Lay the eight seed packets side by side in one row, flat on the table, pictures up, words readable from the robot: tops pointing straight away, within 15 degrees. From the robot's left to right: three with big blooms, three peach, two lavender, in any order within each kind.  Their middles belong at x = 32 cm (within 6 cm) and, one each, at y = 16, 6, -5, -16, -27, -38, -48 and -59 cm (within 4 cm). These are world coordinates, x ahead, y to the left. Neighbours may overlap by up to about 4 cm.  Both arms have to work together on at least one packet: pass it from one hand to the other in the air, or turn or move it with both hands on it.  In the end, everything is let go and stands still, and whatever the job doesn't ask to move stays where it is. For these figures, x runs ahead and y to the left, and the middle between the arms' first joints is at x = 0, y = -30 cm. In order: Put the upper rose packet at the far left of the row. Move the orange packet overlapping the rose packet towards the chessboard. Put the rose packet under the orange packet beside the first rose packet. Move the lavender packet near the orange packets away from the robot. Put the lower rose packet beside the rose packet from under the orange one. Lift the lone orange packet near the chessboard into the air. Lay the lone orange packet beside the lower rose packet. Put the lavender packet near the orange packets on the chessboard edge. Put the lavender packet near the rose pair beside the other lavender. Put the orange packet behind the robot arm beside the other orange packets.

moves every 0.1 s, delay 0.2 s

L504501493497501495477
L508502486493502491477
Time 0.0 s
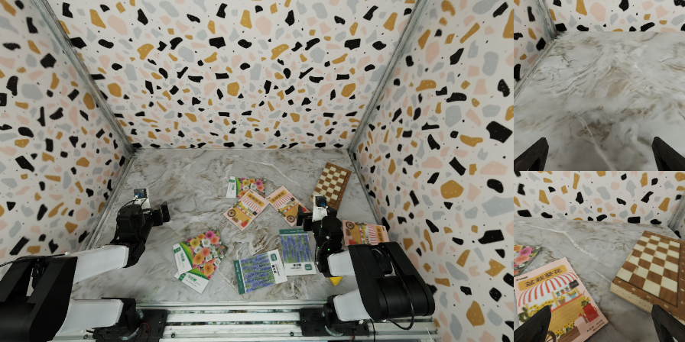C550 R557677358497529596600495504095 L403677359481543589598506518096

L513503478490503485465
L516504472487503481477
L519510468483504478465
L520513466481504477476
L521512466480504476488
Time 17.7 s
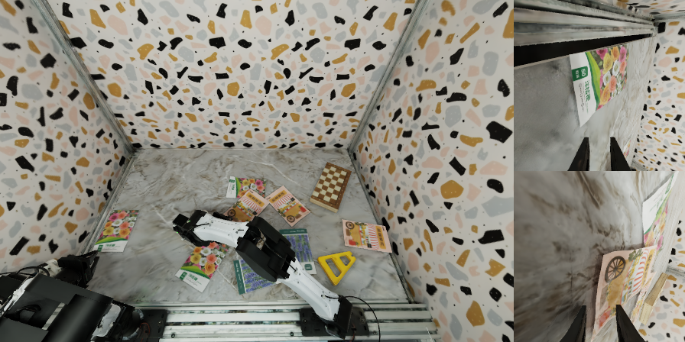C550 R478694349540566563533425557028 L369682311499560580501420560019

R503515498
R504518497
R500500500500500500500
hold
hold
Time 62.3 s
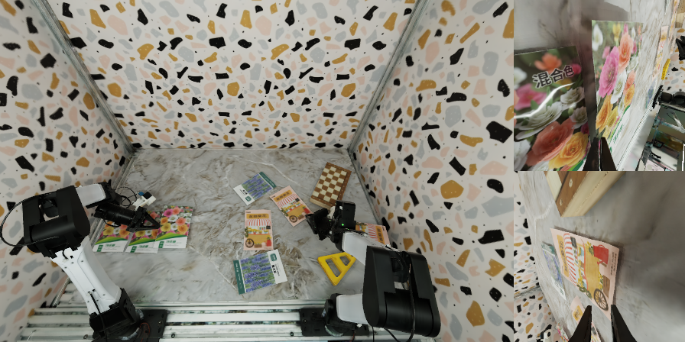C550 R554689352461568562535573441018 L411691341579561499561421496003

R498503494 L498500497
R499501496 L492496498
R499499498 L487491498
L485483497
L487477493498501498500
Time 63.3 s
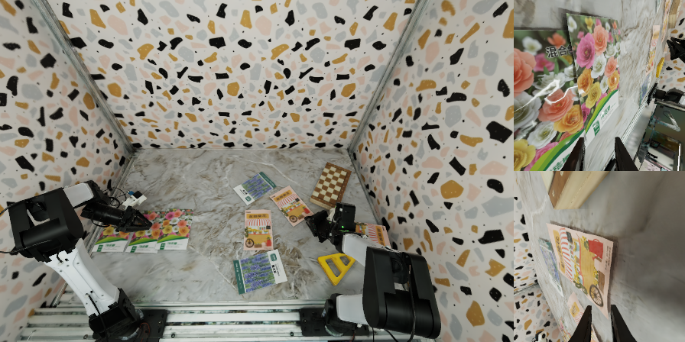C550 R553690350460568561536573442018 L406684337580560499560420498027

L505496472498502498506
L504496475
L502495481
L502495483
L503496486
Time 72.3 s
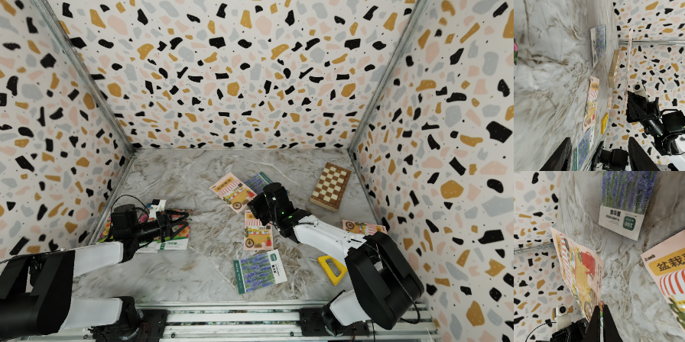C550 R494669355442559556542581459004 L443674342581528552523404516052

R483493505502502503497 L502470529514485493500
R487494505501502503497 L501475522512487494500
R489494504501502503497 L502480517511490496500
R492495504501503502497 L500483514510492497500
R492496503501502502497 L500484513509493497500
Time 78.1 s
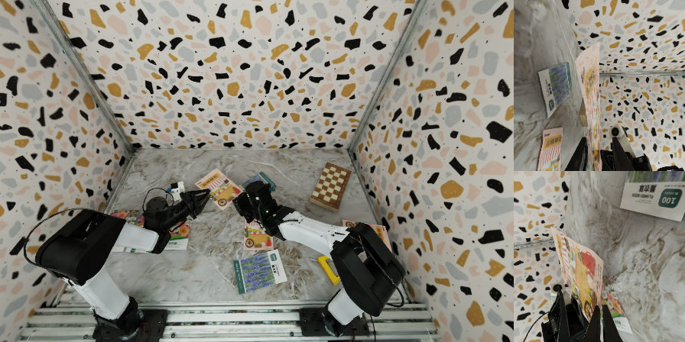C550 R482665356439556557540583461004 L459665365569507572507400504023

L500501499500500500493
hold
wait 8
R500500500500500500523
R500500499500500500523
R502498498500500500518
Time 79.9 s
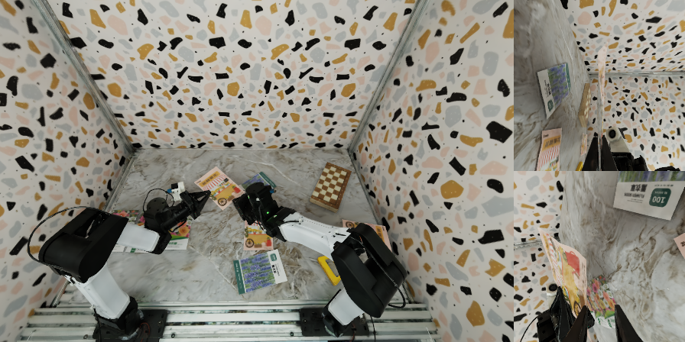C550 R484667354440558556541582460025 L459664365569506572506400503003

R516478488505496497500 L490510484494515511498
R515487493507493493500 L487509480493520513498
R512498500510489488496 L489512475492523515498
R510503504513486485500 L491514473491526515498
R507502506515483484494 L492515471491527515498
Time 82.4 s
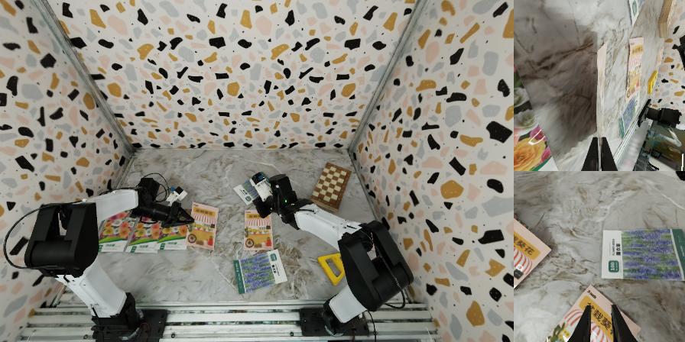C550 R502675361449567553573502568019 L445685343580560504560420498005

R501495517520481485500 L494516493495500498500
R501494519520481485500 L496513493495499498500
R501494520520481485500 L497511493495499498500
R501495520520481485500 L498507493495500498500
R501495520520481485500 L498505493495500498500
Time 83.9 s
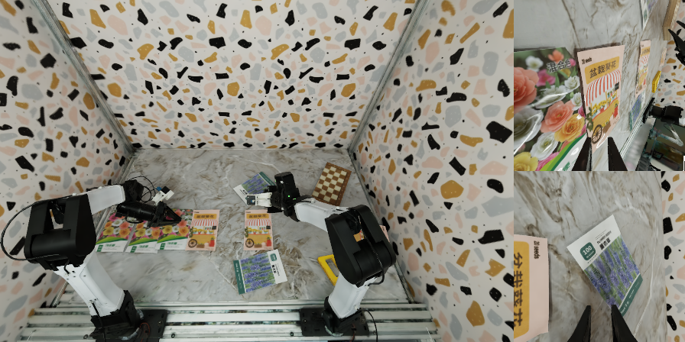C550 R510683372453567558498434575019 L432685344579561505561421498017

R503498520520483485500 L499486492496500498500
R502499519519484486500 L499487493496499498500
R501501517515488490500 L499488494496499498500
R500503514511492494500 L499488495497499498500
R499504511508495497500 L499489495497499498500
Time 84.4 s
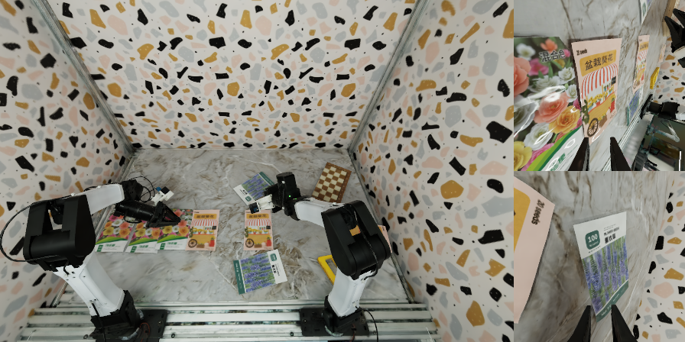C550 R512686376454565560470424558019 L432683343580560502560420499019

R499503509505497499500 L501492495497500498500
R500504507504498501500 L502495496497500498500
R501506506 L502498498
R500507504
R499506503
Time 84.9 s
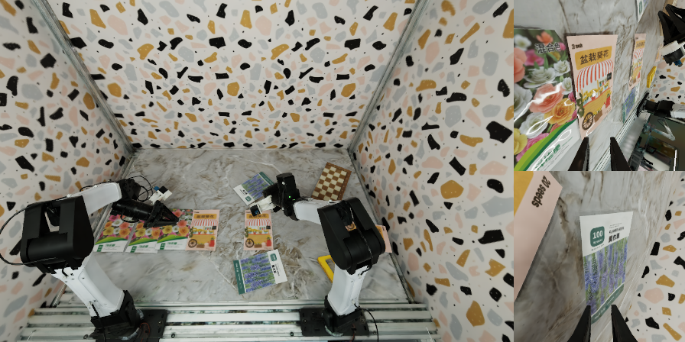C550 R512688378454563563462422550019 L431680341580560501560420501019

R498503503
R498501503
R499501502
R499501502
R499502501
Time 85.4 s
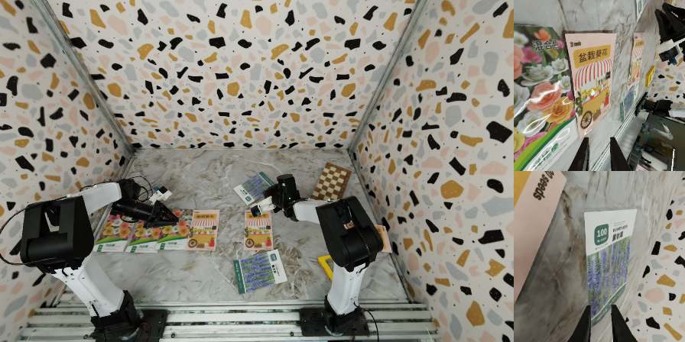C550 R512690378454562563462422549019 L431680341580559501559420502019

R499502501
hold
hold
hold
hold
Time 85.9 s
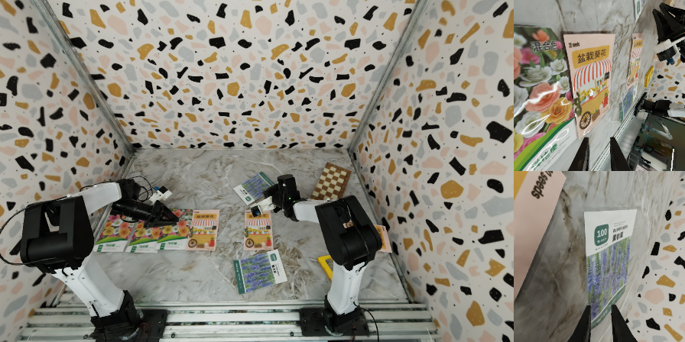C550 R512690379452561563462421548019 L432680341581559501559419501019

hold
hold
hold
hold
hold
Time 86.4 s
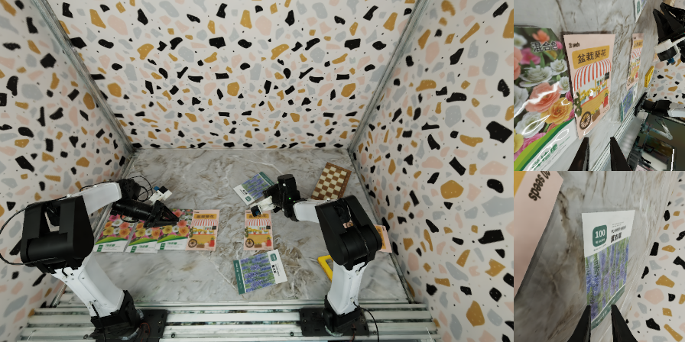C550 R512690379452561563463421549019 L432680341581559501559419501019

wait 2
R500502501
R500504503499501499500
R500505504
R500504506
R500502507
R499501508
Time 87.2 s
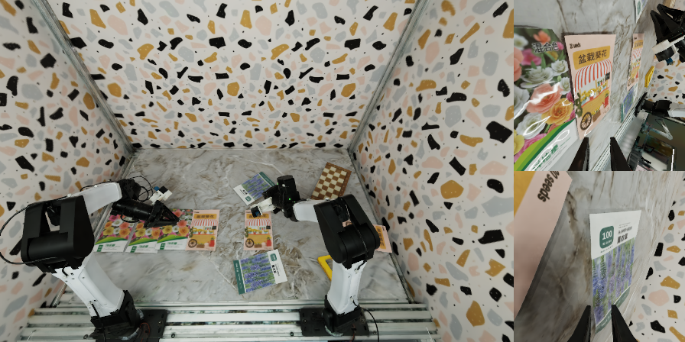C550 R512693378452563561463422551019 L431680341581559501559419501019

R499499508
R499499508503501500500
R499499508503501500500
R499501507
R499504506
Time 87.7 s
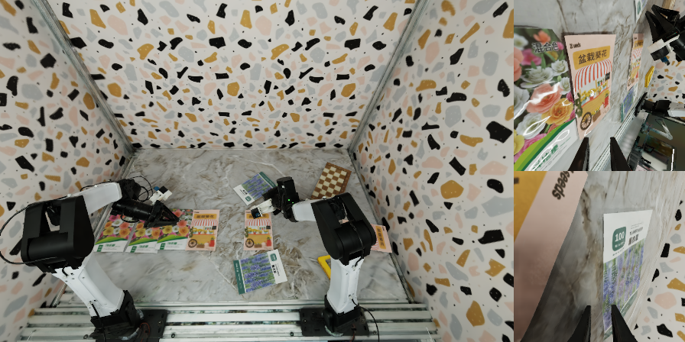C550 R512695379453563561463422551019 L431680341581559501559419501019

R500507504
R501509503
R501512501
R502515499
R500500500500500500500
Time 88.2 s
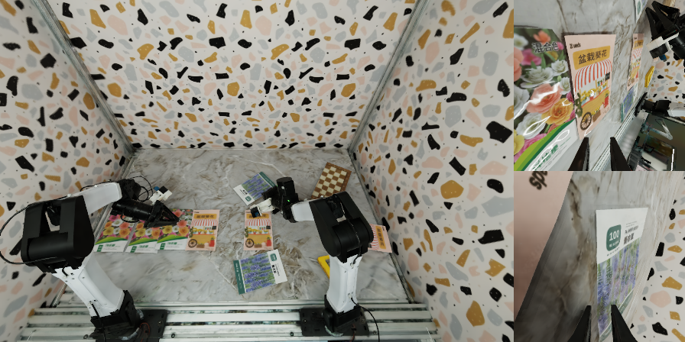C550 R511695381452560564464420548019 L431680341581559501559419501019

R500500500500500500500
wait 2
R498502503
R495504506
R493504509
R491504511
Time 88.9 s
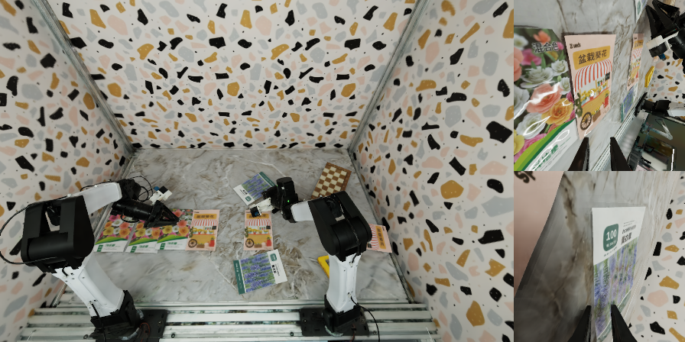C550 R511695382451558565465419546019 L431680341581559501559419501019

R493506507499500499491
R495508504498500499491
R497508502498500499485
R497508502498500499489
R497506502
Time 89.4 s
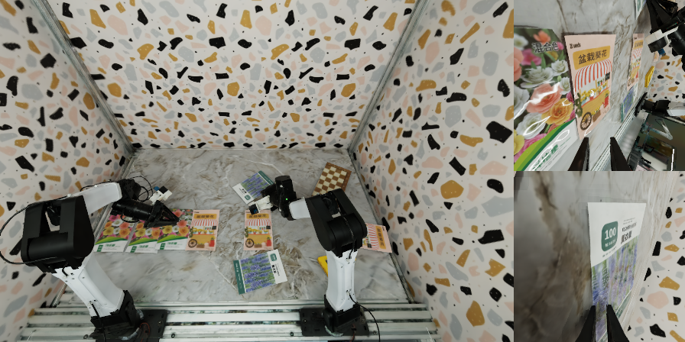C550 R509696385451558565465418546007 L431680341581559501559419501019

R497505501
R497499500
R497492499
R497477499
R498461499
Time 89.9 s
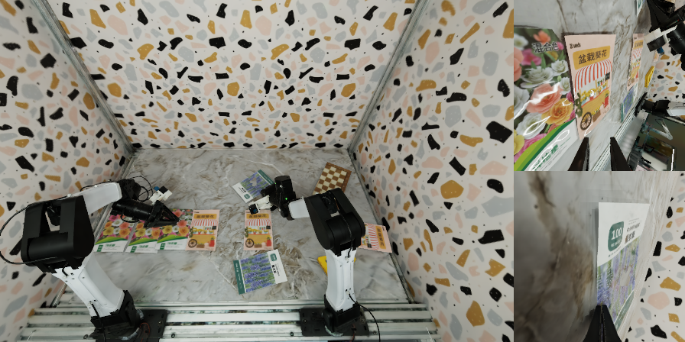C550 R509697386451558565465418546002 L431680341581559501559419501019

R498446499
R497433501
R496446502
R497465500
R498485497
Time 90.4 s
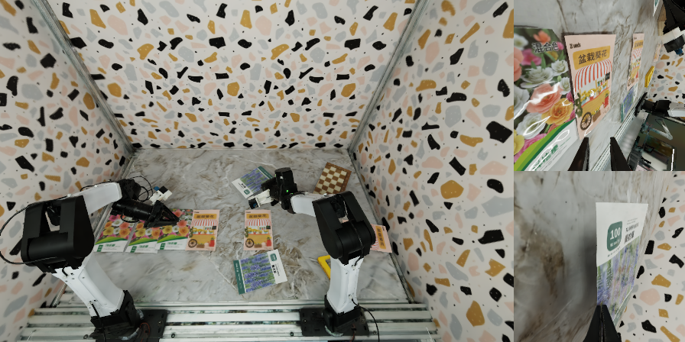C550 R509685386451559564465420548002 L431680341581559501559419501019

R498491497
R497488500
R497486501
R497485502503500500499
R497484503504500500499
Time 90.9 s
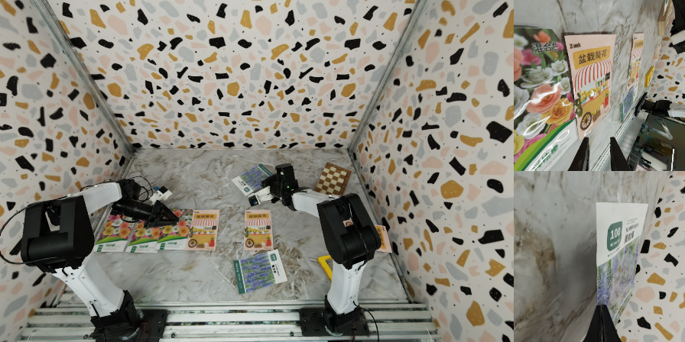C550 R509683385452561562464421550002 L431680341581559501559419501019

R497486503504500500499
R498491502
R500498501
R501502501
R501502501
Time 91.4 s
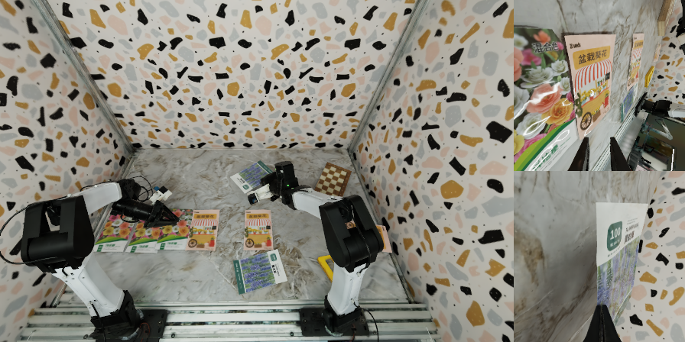C550 R509678385451559564465420548002 L431680341581559501559419501019

hold
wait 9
R503497496500506500499 L503500497505504501500
R507492493499512501499 L507501495510507501500
R511488487498519501499 L511501492516512502500
R515483483498524502499 L514501488520516502500
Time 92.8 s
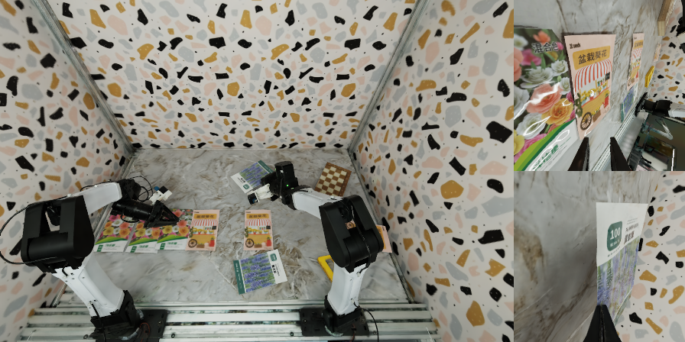C550 R509679385454560566465420548002 L432680342581559501559419499019

R519483482497528503499 L515498488524518503500
R523488481496531503499 L515497490527518503500
R525495480494532502499 L514498490527518503500
R527499479494533502499 L514499490528519503500
R528500478494533502499 L514500491528519504500
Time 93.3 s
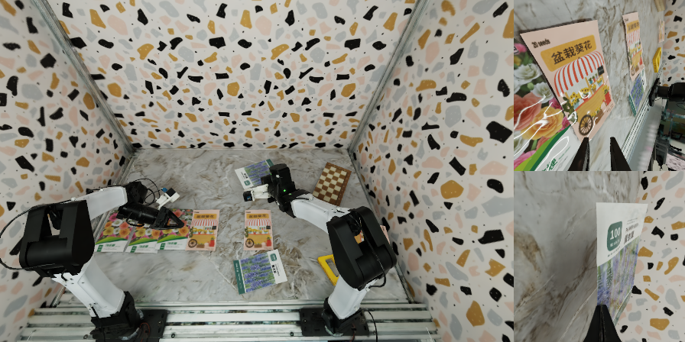C550 R511671381470558576479419554002 L438681337580560498557422473019

R529500477494534502499 L514500491528519504500
R530501477495534501499 L513500491528519504500
R530501477495534501499 L513500492528519503500
R530499478496534501499 L513500492528519503500
R529494479498534502499 L513500492528519503500
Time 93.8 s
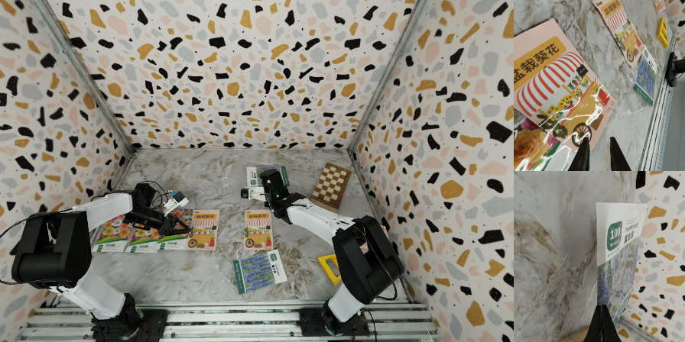C550 R517670374496562578500422562002 L444681333578562497549436441019

R528493479499534502499 L513500492528518503500
R528495478499534501499 L513500492528518503500
R529499477498534500499 L513500493528518503500
R529503476497534499499 L514500494529518503500
R530510475496533498499 L514500494529518503500
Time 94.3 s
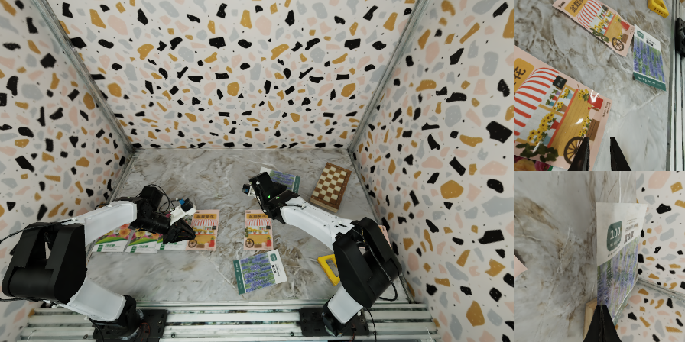C550 R524667368522564573525424560002 L450681328577564497533457416019

R530514472495533498499 L513500494528518503500
R530514471495533497499 L513500495528518503500
R529512472496533497499 L513501495528518503500
R528512471497533497499 L513501495529518503500
R529512470496532496499 L514500495529518502500
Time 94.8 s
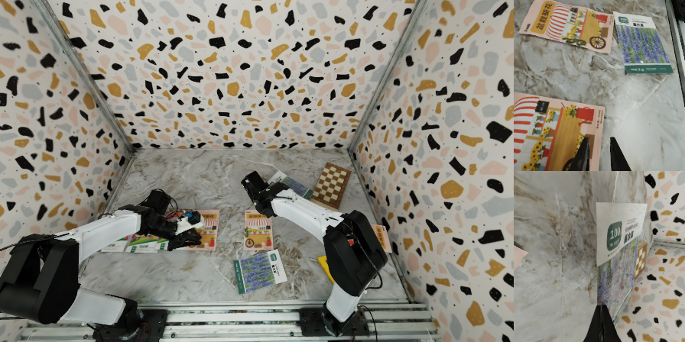C550 R530669361544568559547427549002 L457682323574567498512483402019

R529513469496532495499 L514499496529518502500
R529512469496531495499 L514499497529517502500
R529513469496532495499 L514499497529517502500
R529514468495532496499 L514499497529517501500
R527516468495532497499 L514499498528517501500
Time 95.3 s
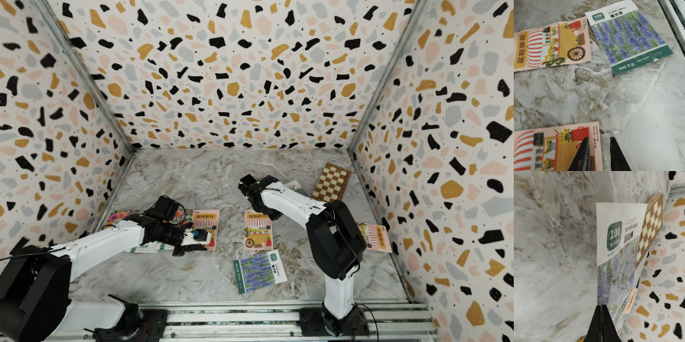C550 R535674355560570538563429531002 L463683318572569499489511401019

R528517468494532497499 L514498498528517501500
R526520469494529497499 L514498498529517501500
R524522471494527496499 L515497497529517501500
R519525475494521496499 L515497498529517501500
R516528478494515495499 L515497499529517500500
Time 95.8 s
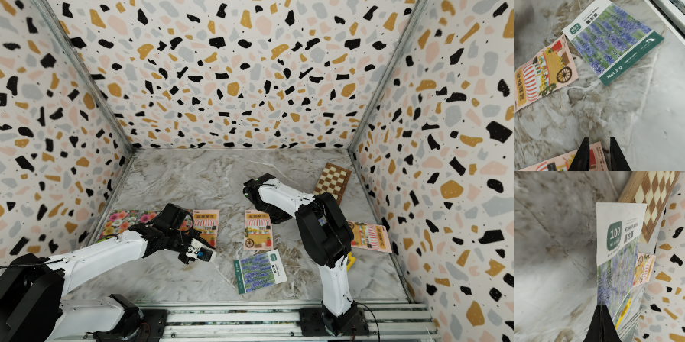C550 R541681348568572515572431509002 L469684313571570501466537413019

R514527481494510495499 L515497499529516500500
R513526484494506495499 L515497498529516500500
R512522487495505495499 L516495498529516500500
R511519488495504495499 L516495500529516499500
R512515488495503495499 L515495500529516499500
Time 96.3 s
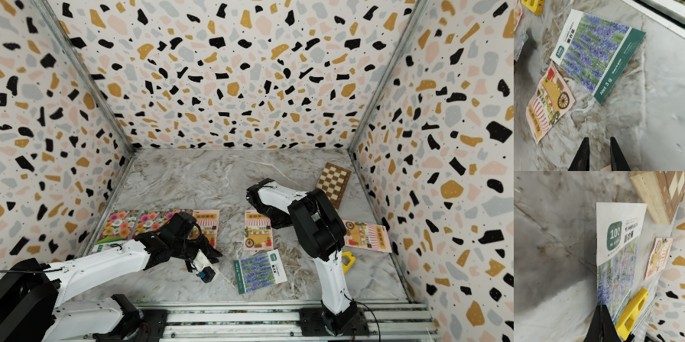C550 R543690345569572505572431501002 L475685308570571504446557437019

R512513488494503495499 L515495500529516499500
R511512488495503496499 L515496500528515499500
R510513489495503496499 L515497500527514498500
R510512488495503496499 L511502503522510498500
R510512489495503496499 L508507505517507498500
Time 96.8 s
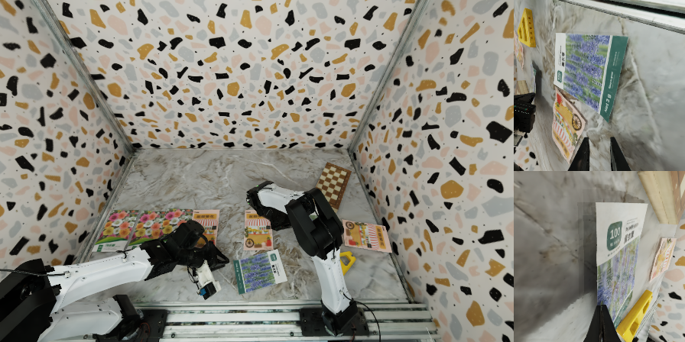C550 R543693344570572505572430500002 L481686304571570507434569472019

R510511488495503496499 L505509507512503498500
R510511489495503497499 L504509506509501498500
R512508489495503497514 L504504506507500497500
R515505489495503497514 L504500506506499496500
R510501490495503497511 L503497506505499497500
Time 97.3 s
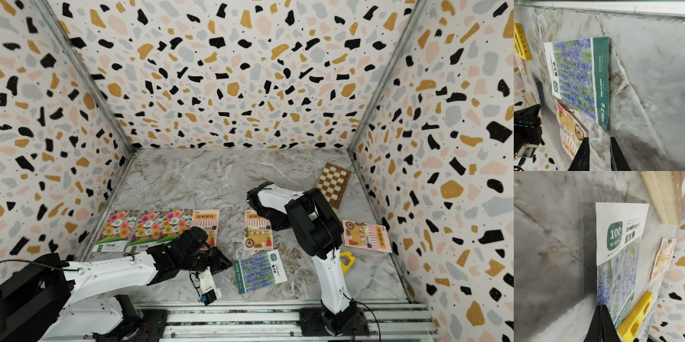C550 R544693344570572505572430500003 L482691304570570509431571484019

R504496491495502496500 L502497505505499497500
R497492491495501496500 L501497504504499498500
R493488491495501496500 L501497504504499498500
R493479490495501495500 L501498503503499498500
R493473488495501495500 L501498502
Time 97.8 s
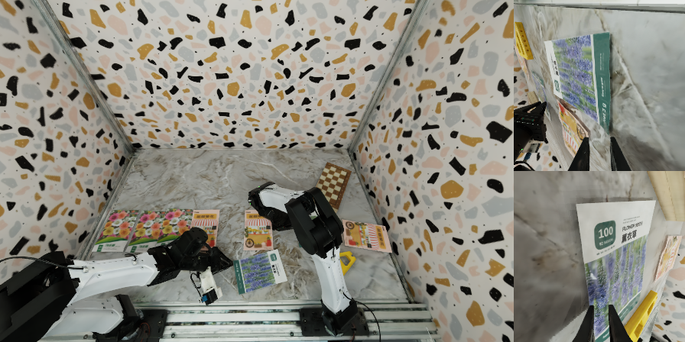C550 R544695344569573502573431498014 L482691305572569511433572485019

R507470487494501494500 L501498501
R519470487494501494500 L501498501
R522475487494501494500
R525476489495500495500
R527479490495499495500
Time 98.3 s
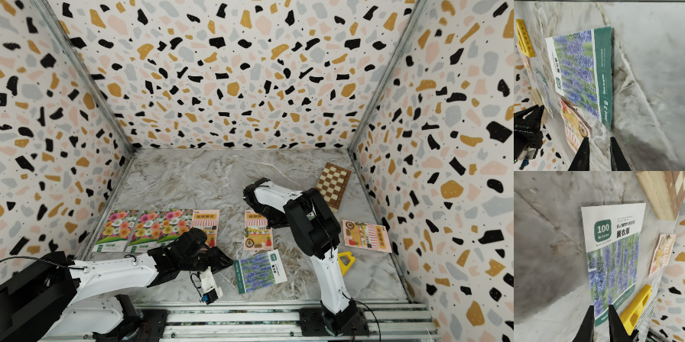C550 R541690344569572502572431498014 L482691305572568513434574487019

R528482490495499495500
R525484492496498495500
R521484495498498495500
R519485496498497495500
R518485497499497496505
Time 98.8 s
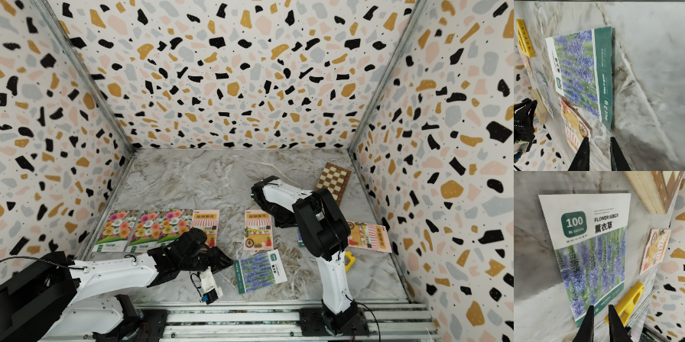C550 R547687342569572498572431499014 L483691306572568513434574487019

R519485497499497496505
R519485497499498496500
R516486497499498495500
R513487496498498495500
R511487495498497495500
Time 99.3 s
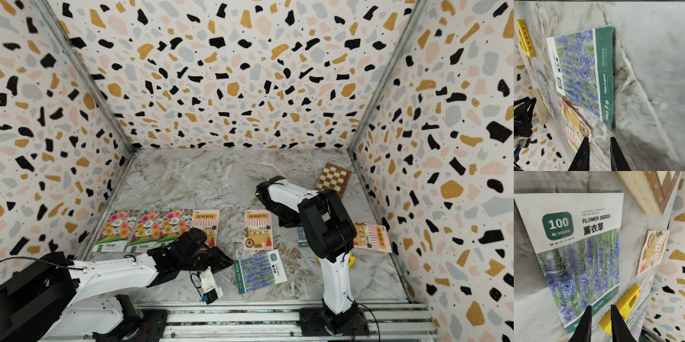C550 R551687343569573499573431499018 L483691306573567514434574487019

R510487495498498495500
R510487495498498495500
R510486495499498495500
R509487495498498495500
R508490495498499496500
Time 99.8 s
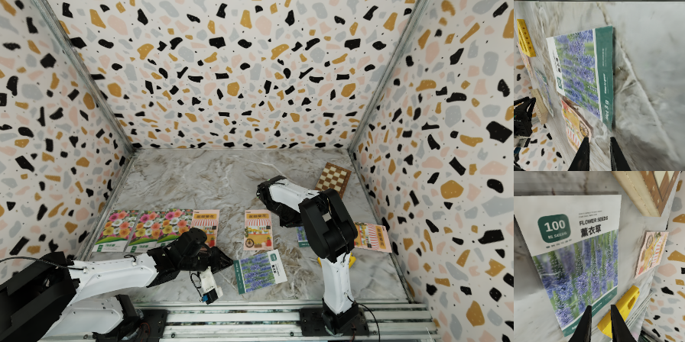C550 R551686343569572499572431499018 L483691306573567514434574487019

R505495497498499497500
R503498498
R501500499
hold
hold
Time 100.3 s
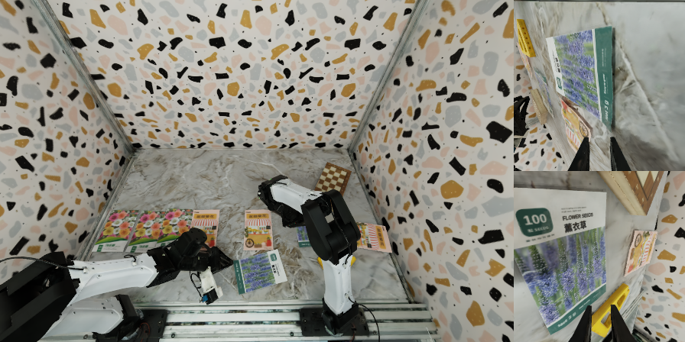C550 R554683342572569500569428502018 L482691305573568513434574487019

hold
L502502500
L504504501500501501500
L504505501
L503507502
L503507503
L504507503
L504508503
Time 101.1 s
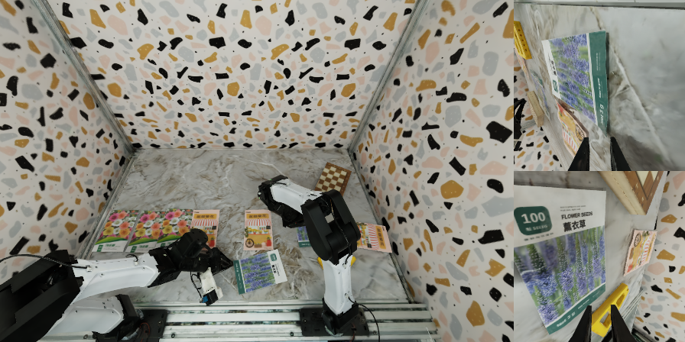C550 R554683342572569499569428502018 L482692305572569512433573486019

L503510502
L501511502
L500512501
L500513500
L500512500
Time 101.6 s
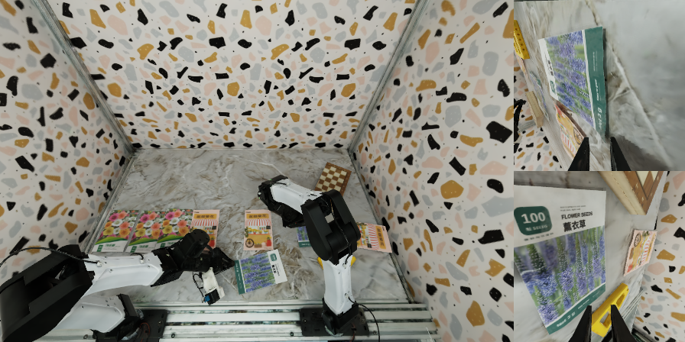C550 R554683342572569499569428502018 L483695306572568512433573487019

L500512500
L499513500
L498515499
L500500500500500500500
L500500500500500500500
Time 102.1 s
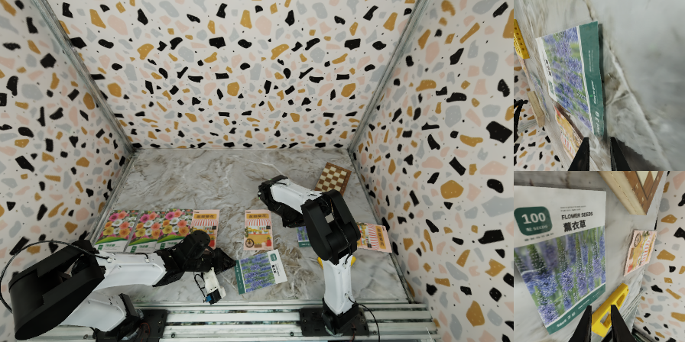C550 R554683342572569499569428502018 L485696306574566513435575488019

hold
hold
L504503501
L509504502
L512504504
L514504506
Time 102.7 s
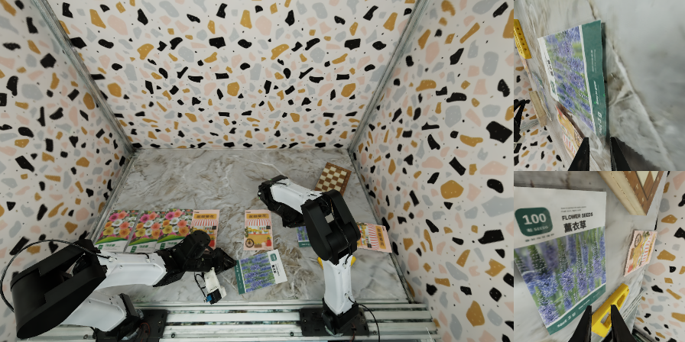C550 R554683342572569500569428502018 L485696306574566513435575489019

L509506506501499501492
L506508505501498501492
L503508505501498501484
L503508506501498501489
L502507505
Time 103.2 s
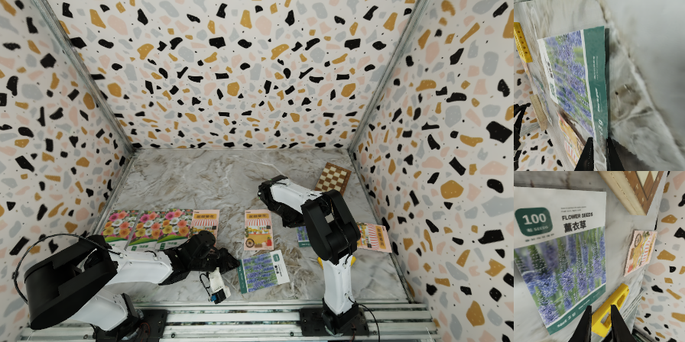C550 R554683342572569500569428502018 L489697306575566512435576489008

L501507505
L499501504
L499495504
L499479503
L499464503
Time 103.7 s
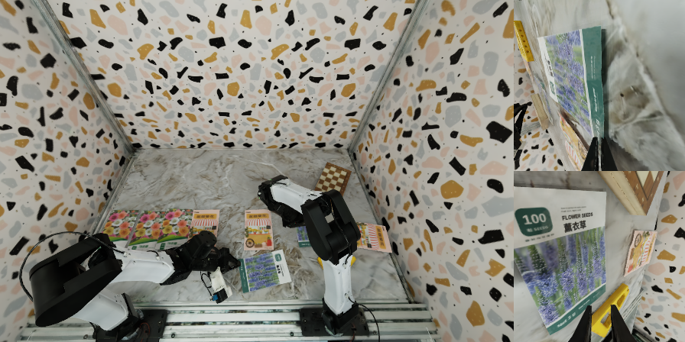C550 R554683342572569500569428502018 L490697307575565512436576489003

L500452504
L498451502
L495474499498499504498
L493494498497499506498
L493509497497499506498
